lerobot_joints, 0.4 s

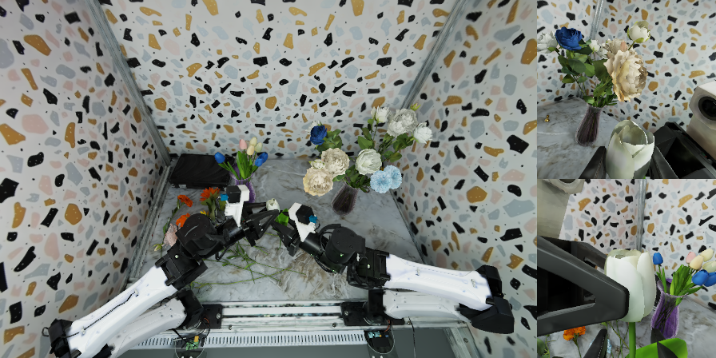R joints 72 60 49 10 21 0, 171 25 358, 64 77 -1, 77 -64 2, 32. L joints -50 45 46 5 13 -22, 175 43 394, 47 -88 10, -85 -41 34, 29. Camera -130 61 881, 64 -2 -76, -2 -100 1
{"right_j1.pos": 71.9, "right_j2.pos": 59.6, "right_j3.pos": 49.0, "right_j4.pos": 10.1, "right_j5.pos": 21.4, "right_j6.pos": -0.4, "right_grip.pos": 35, "left_j1.pos": -49.7, "left_j2.pos": 44.9, "left_j3.pos": 45.7, "left_j4.pos": 5.3, "left_j5.pos": 12.7, "left_j6.pos": -21.5, "left_grip.pos": 32}

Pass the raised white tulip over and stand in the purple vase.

{"right_j1.pos": 71.9, "right_j2.pos": 59.8, "right_j3.pos": 49.0, "right_j4.pos": 10.1, "right_j5.pos": 21.4, "right_j6.pos": -0.4, "right_grip.pos": 14, "left_j1.pos": -49.7, "left_j2.pos": 44.9, "left_j3.pos": 45.7, "left_j4.pos": 5.4, "left_j5.pos": 12.7, "left_j6.pos": -21.5, "left_grip.pos": 27}
